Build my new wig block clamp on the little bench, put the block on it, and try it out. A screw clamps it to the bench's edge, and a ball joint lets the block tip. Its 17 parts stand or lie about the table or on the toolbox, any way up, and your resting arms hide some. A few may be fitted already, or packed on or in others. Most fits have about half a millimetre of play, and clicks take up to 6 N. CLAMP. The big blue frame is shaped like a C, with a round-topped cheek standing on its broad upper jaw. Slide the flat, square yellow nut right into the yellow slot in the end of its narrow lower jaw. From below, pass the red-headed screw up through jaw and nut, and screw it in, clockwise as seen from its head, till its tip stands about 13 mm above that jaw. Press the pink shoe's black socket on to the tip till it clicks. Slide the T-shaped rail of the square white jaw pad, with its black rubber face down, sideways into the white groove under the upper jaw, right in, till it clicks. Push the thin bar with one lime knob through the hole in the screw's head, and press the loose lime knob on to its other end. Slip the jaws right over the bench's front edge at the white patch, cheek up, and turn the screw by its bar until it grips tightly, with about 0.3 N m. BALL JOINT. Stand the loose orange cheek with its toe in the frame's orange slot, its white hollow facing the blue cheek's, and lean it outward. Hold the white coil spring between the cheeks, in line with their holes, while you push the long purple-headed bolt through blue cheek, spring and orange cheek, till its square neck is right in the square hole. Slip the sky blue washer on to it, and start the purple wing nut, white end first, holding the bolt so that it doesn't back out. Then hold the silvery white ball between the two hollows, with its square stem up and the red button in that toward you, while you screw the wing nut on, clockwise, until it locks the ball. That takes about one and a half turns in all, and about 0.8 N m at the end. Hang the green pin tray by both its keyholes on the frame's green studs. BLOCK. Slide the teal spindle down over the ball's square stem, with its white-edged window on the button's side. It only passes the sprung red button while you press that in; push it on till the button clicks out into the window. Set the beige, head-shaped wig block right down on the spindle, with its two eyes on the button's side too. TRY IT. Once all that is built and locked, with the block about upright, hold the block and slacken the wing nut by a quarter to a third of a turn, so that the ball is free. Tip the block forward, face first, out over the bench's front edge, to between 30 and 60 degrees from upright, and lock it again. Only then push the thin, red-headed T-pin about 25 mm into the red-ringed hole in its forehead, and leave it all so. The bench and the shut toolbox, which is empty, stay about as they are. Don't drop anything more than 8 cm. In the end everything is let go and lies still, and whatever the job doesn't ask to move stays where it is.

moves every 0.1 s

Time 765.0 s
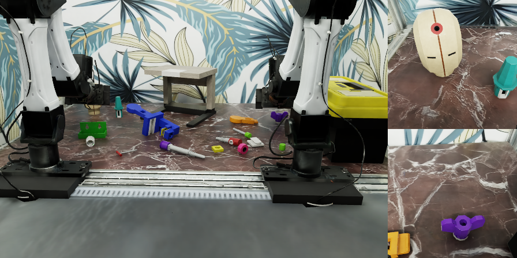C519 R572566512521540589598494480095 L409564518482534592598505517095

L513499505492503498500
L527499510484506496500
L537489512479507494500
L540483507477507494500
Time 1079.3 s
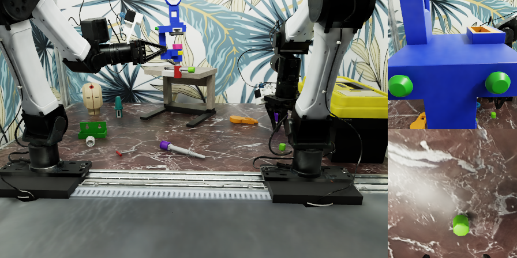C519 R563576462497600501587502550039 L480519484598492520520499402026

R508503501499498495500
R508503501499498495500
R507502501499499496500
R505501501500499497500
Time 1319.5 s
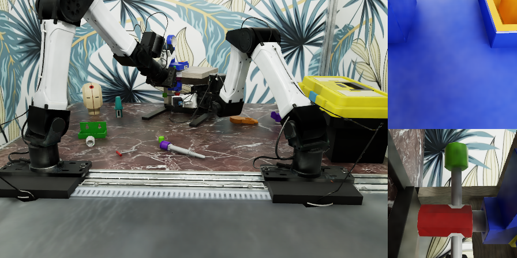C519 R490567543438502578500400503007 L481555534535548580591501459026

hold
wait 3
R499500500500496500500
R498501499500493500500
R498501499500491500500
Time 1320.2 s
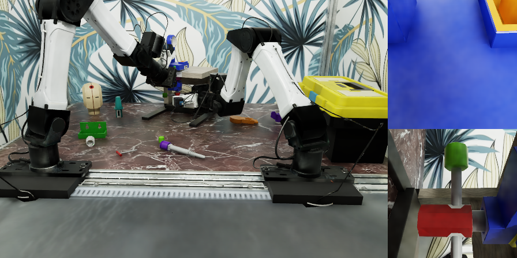C519 R490567543435503576500400503007 L481555534535548580591501459026

R497501499500490500500
R497501499500490500500
R497501500501490500500
R497501500501490501500
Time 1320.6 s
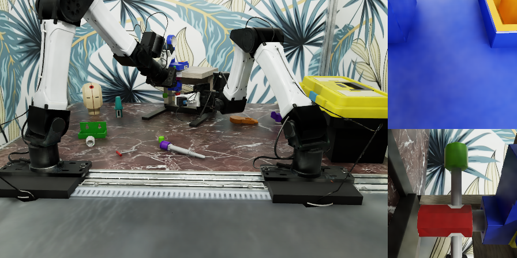C519 R490567544429504570499400504007 L481555534535548580591501459026

R497501500501490501500
R498501501501491501500
R499501501502492501500
R500500503502492501500
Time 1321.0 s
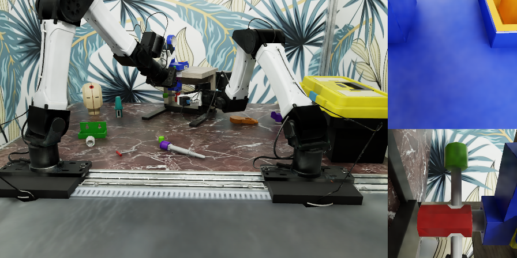C519 R490567544423504564499400505007 L481555534535548580591501459026

R501500504502493501500
R501500503502495501500
R501500502502497501500
hold
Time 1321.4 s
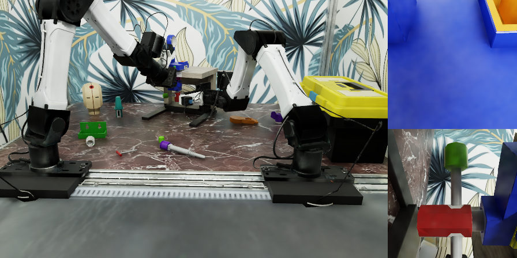C519 R490567544419504559498400504007 L481555534535548580591501459026

R502500502
R502500502
R502500502
R502500502
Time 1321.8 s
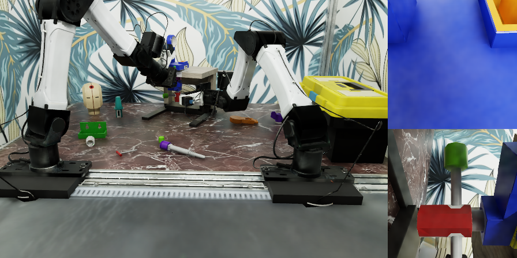C519 R490567545419503558499400504007 L481555534535548580591501459026

R502500501
hold
hold
hold
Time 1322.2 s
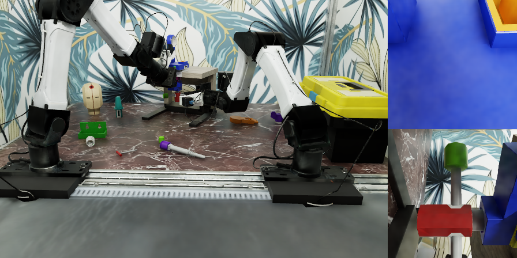C519 R490567545419502558499400502007 L481555534535548580591501459026

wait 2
R499501499499497500500
R497502498498492500500
R497502499498490500500
R496502499498488500500
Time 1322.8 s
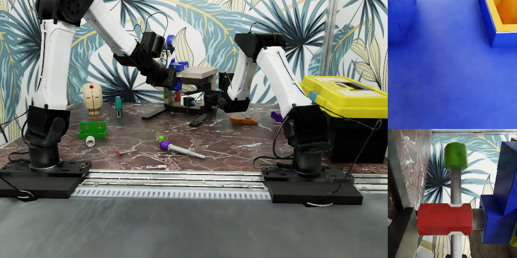C519 R490567545416501554499400502007 L481555534535548580591501459026

R496502499498488500500
R496502498497488500500
R496503498497488499500
R496503498497488499500
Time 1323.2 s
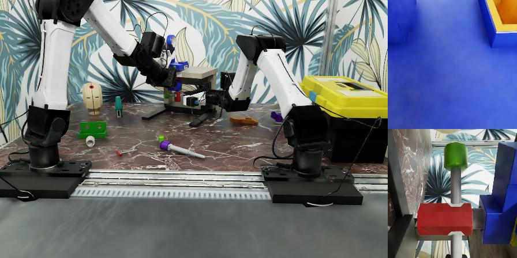C519 R489567545412501547500400501007 L481555534535548580591501459026

R497502500497488499500
R497502501497489499500
R497501501498489499500
R498500503498490499500
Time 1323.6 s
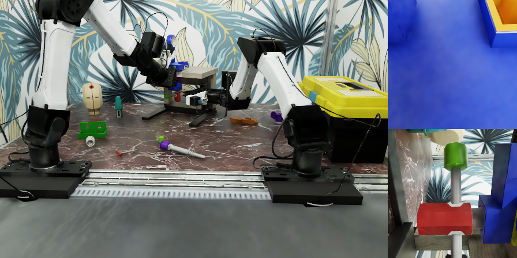C519 R489566546407500536500400501008 L481555534535548580591501459026

R498500502498493499500
R499500501498496499500
hold
hold
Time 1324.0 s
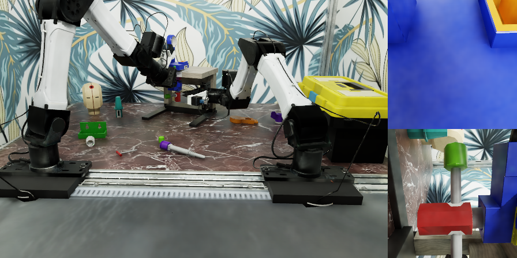C519 R488566546405500532500400501008 L481555534535548580591501459026

hold
hold
hold
hold
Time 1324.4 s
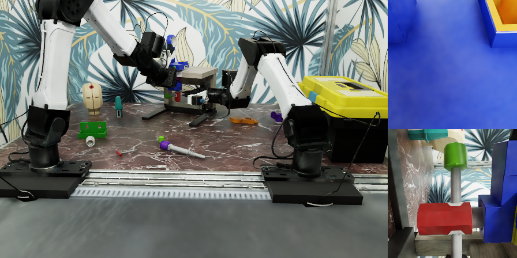C519 R488567546405501531500400502008 L481555534535548580591501459026

hold
hold
hold
hold
hold
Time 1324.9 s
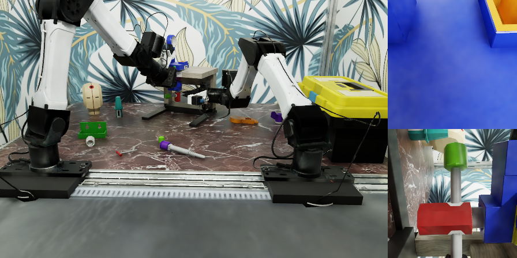C519 R488567546405501531499400502008 L481555534535548580591501459026

R500500500500500500517
R500500500500500500517
R499500500500500500511
R497500498
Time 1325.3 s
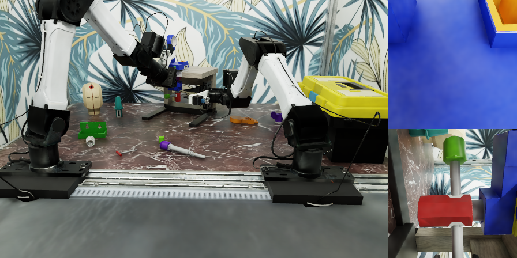C519 R489567547405502532499400503024 L481555534535548580591501459026

R496500497
R496500497
R504498496501499500500
R512496494502500501500
R517494493504504501500
R520491493505509502500
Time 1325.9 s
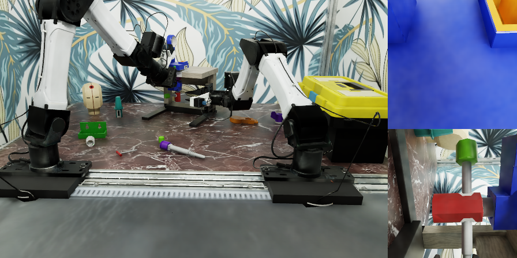C519 R492569546406502534499400503024 L481555534535548580591501459026

R516484490507515503500
R512478487508519504500
R506478485508521504500
R501476485508521505500
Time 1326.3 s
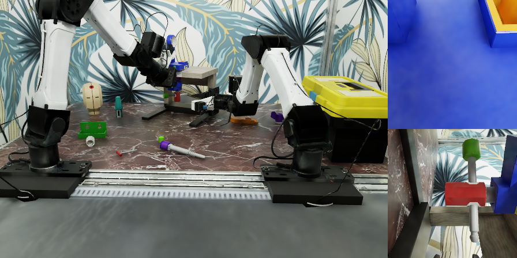C519 R497571542412502548499400503024 L481555534535548580591501459026

R493475484508521506500
R490476484507521507500
R491477485507522508500
R493477486507523508500
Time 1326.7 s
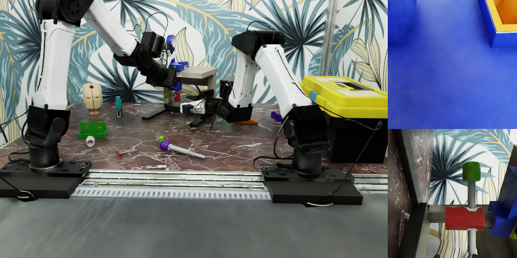C519 R492571536422501563500400500024 L481555534535548580591501459026

R495477486507524508500
R497477486506524508500
R496478487506524508500
R495480489505524507500
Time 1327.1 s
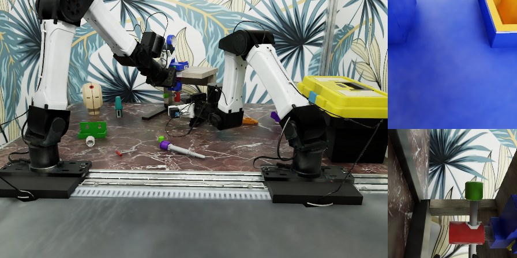C519 R487571530438498579501400498024 L481555534535548580591501459026

R491481493505524506500
R490485497504522505500
R494487500504519504500
R495489502504515504500
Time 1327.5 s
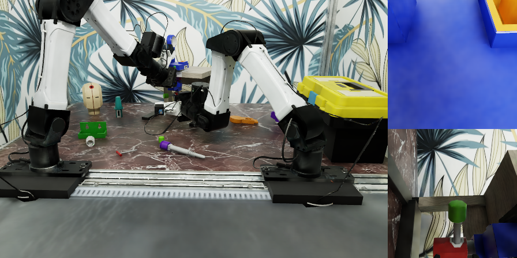C519 R481567529453493588503400494024 L481555534535548580591501459026

R498496501502511502500
R496502499501508501500
R493505497500506500500
R492508496500504500500
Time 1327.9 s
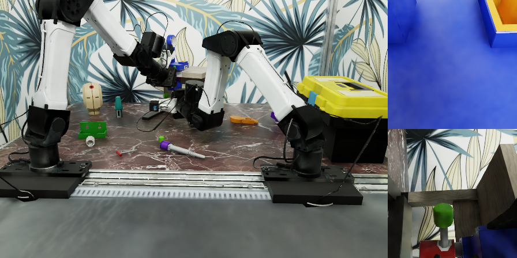C519 R480564529461491592504400492024 L481555534535548580591501459026

R491508496500503500500
R491508496500503500500
R492507496
R494506496
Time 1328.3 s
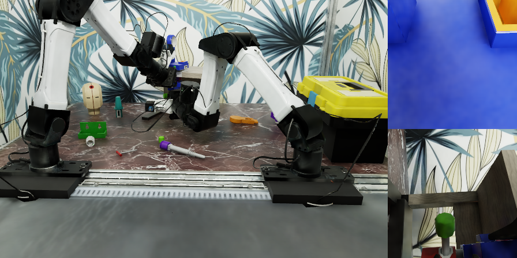C519 R478565529464490593504400491024 L481555534535548580591501459026

R497506496
R498507497
R498507497
R498507496
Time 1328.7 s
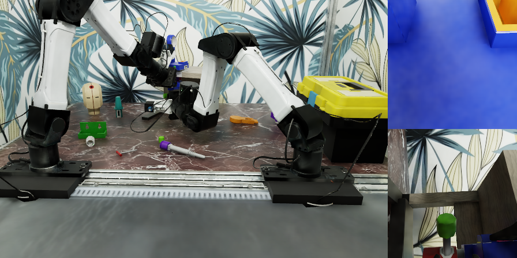C519 R477566529464491593504400492024 L481555534535548580591501459026

R498505496
R498501497
R499498498
R500497499
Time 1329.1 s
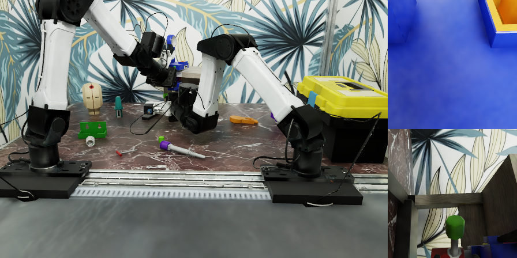C519 R477567528464492593503400492024 L481555534535548580591501459026

R501498499
hold
hold
hold
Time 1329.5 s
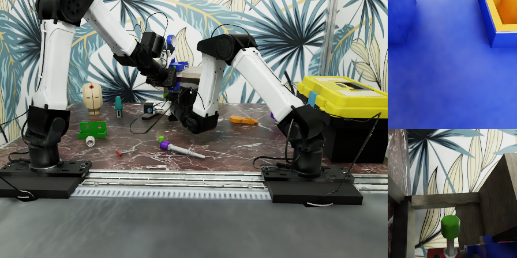C519 R477566528464490593504400491024 L481555534535548580591501459026

hold
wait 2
R499503504
R499504507499501499500
R499503508
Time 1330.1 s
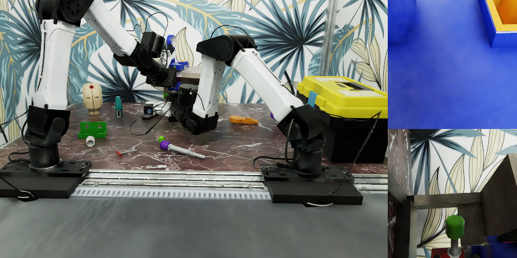C519 R477567529464491593504400491024 L481555534535548580591501459026

R497500510
R497499511
R497501511
R498503511
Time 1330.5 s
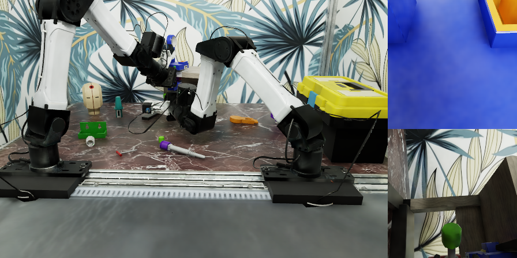C519 R475566530464489593505401490024 L481555534535548580591501459026

R498503512
R498503511
R499502509
R500503507
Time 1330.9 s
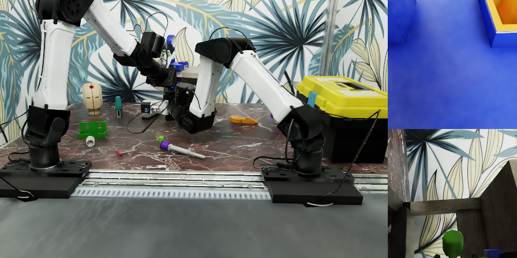C519 R474566531464489593505401491024 L481555534535548580591501459026

R501503506
R501502506
R501502506
R500502505
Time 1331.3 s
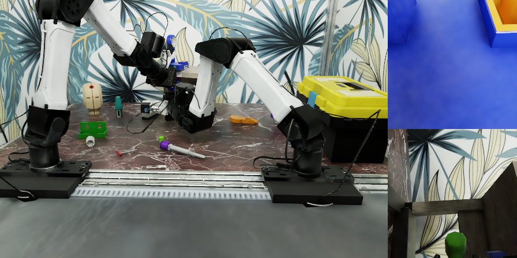C519 R474567532464490593504400491024 L481555534535548580591501459026

R501501504
R502501502
R501501501
hold
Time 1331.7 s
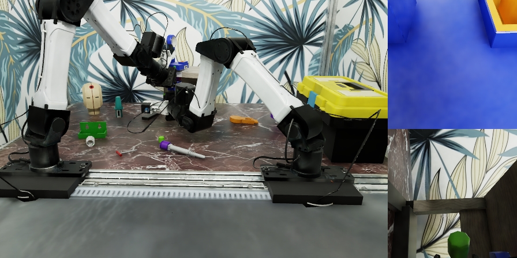C519 R474567533465491593503400492024 L481555534535548580591501459026

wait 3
R498499503
R497500505
R496499507
R496499508
R497500507
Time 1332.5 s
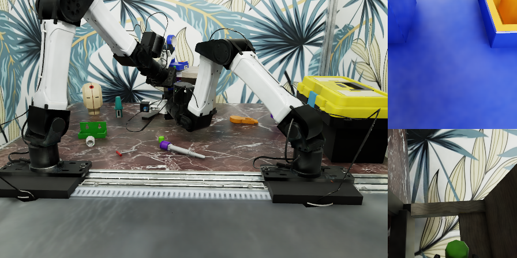C519 R473566535465491593504400491024 L481555534535548580591501459026

R497499507
R497499506
R497500504
R498501503
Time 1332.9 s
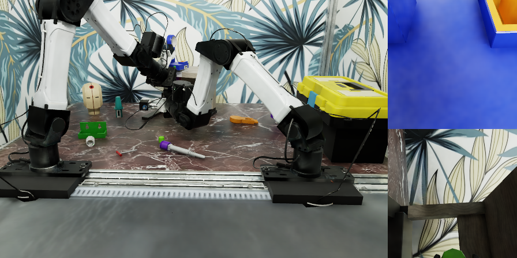C519 R472566537465491593504400492024 L481555534535548580591501459026

R499502501
hold
hold
hold
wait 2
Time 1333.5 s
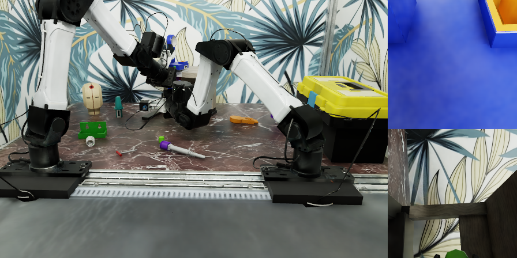C519 R472566537465491593503400492024 L481555534535548580591501459026

hold
hold
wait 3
R500499500500500501495
R500499500500500501495
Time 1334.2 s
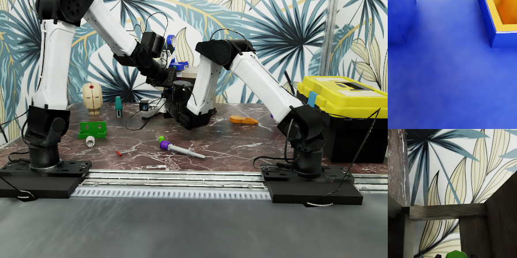C519 R472566537465491593503400492021 L481555534535548580591501459026

R500499500500500501490
R500500500500500501491
R500500500500500501491
R500500500500500501495
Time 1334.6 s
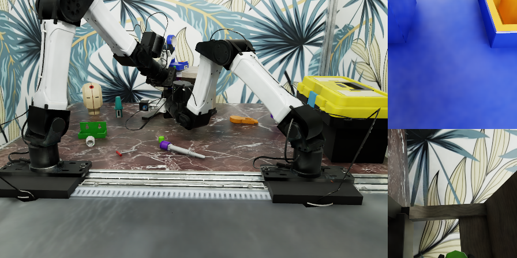C519 R472566537465491593503400492018 L481555534535548580591501459026

R500500500500500501495
R500500500500500501495
R500499500500500501505
hold
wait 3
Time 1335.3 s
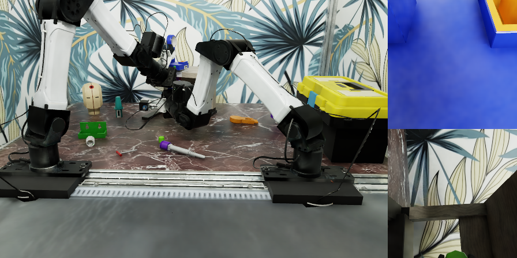C519 R472566537465491593504400492018 L481555534535548580591501459026

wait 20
R500496499504499502500
R500493498508499504500
R499494497509497503500
R497496497508494502500
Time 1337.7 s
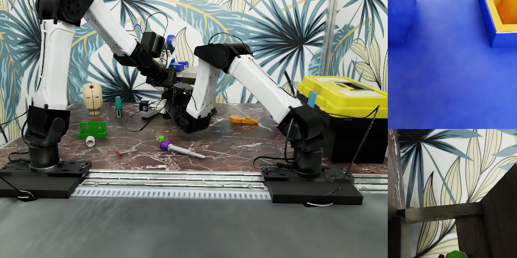C519 R472566537465486593507401488018 L481555534535548580591501459026

R497497495506491500500
R496498494504488499500
R497498493503487498500
R497498492502485498500
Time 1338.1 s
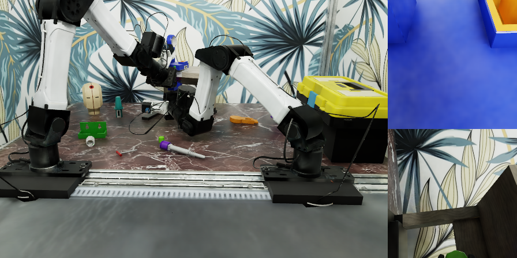C519 R472566536458482589509402485018 L481555534535548581591501459026

R497498492501485498500 L502501499
R497498492500485498500
R497497492499485499500
R497498492499485499500
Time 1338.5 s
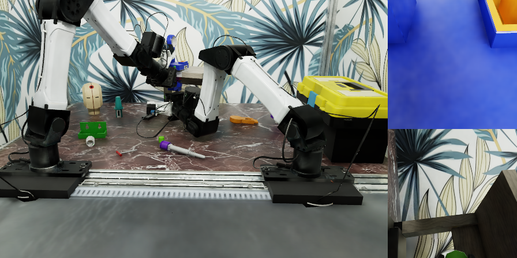C519 R473566535449480584510402483018 L481555534535548581591501459026

R497497492498485499500
R497498492498485498500
R497498492497485498500
R497498492496485498500
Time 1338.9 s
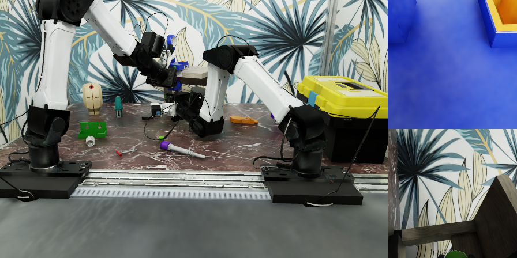C519 R474566533439479577512402483018 L481555534535548581591501459026

R497499492495486497500
R497500493494486497500
R497501493494486496500
R497501493493486496500
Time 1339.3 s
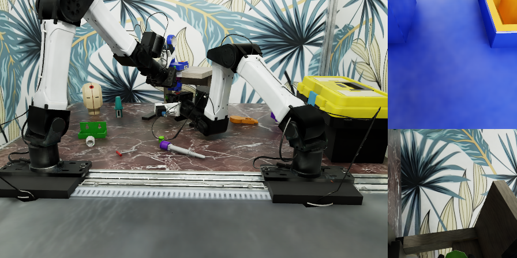C519 R474566532431480570513402485018 L481555534535548581591501459026

R497502493492486495500
R497502493492486495500
R497502493492486494500
R497502493492486494500
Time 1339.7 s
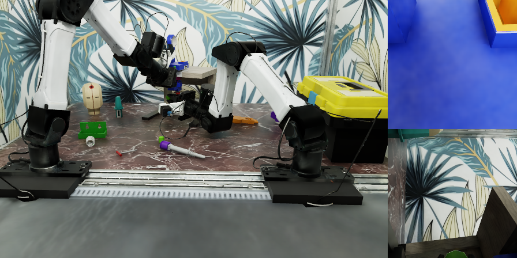C519 R475566532425483563512401488018 L480555534535548581591502460026

R498502493491486494500
R498502492491486495500
R498502492491487495500
R498503492491487494500 L502501499
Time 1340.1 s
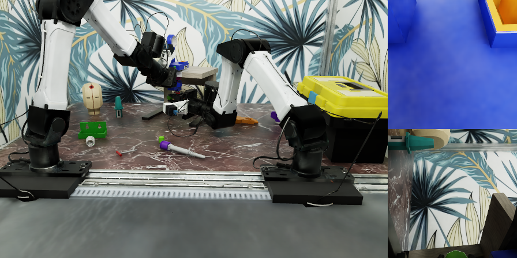C519 R476566531417487554510401491018 L480555534535548581591502460026

R498503492492487494500 L502501499
R499503492492486494500 L501501499
R499503492492486494500
R499504492492486494500 L502501499
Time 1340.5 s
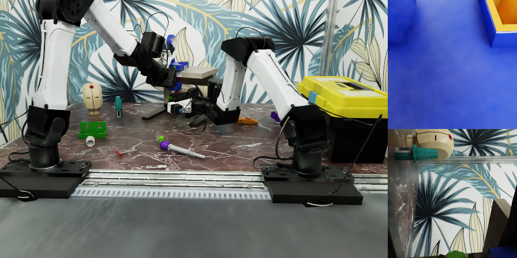C519 R477566530412490547508400494018 L480555534535548581591502460026

R499504492492486494500 L502501499
R499504492492486494500 L502501499
R499504492492486493500
R499503492492486493500 L502501499
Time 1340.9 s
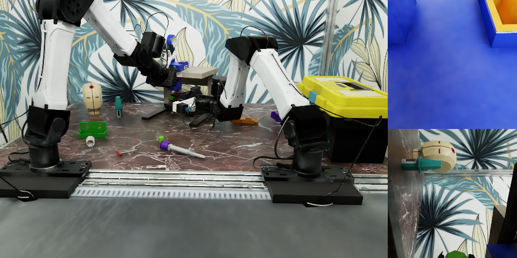C519 R478566529407494536505400496018 L480555534535548581591502460026

R500503492493486494500 L502501499
R500503492493486495500 L502501499
R501502493494487495500 L502501499
R501502495495488496500 L502501499
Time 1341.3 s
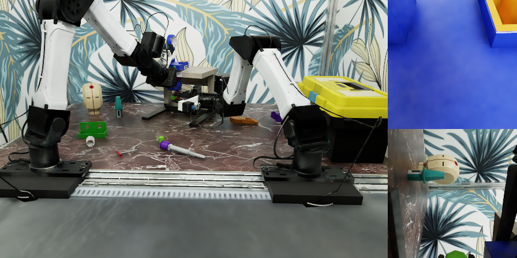C519 R480566529403497525503400499018 L480555534535548581591502460026

R502502496496489497500 L502501499
R502501498497490498500 L502501499
R500502498498492498500 L502501499
R499502497498495498500 L502501499
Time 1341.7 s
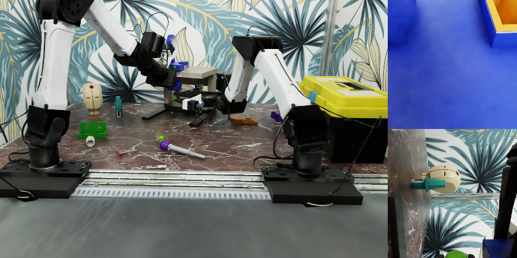C519 R481566528401498516502400500018 L480555534535548581591502460026

R498502498498497499500 L502501499
R499502499 L502501499
R499502499
R498502499
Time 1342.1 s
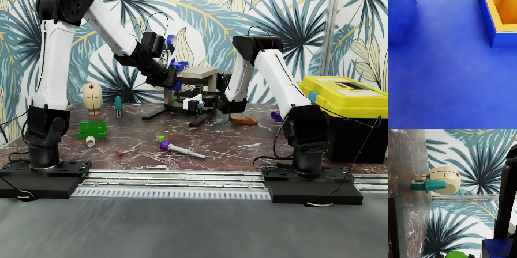C519 R481566528401499515502400500018 L480555534535548581591502460026

R499501499 L502501499
L502501499
L502501499
R499502499 L502501499
R499502499 L502501499
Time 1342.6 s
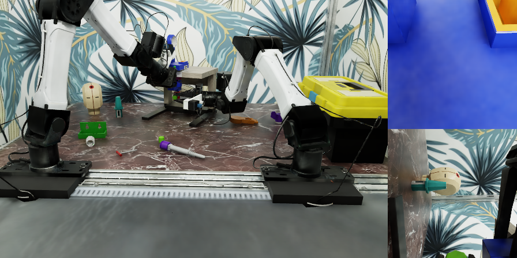C519 R481566528401499515501400500018 L480555534535548581591502460026

L502501499
L502501499
R499501499498500499514 L501501499
R499501499498500499513
